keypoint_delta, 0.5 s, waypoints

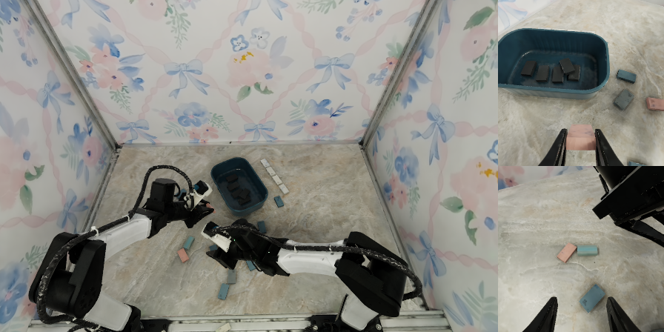R -108 800 326, -76 57 30, 38 1 93, 49. L -139 792 460, 70 57 43, 54 -1 -84, 24. Camera 907, 0 78 63, 100 0 0

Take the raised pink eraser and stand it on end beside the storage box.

R394512466551546559609545528 L513504546410545558404543513
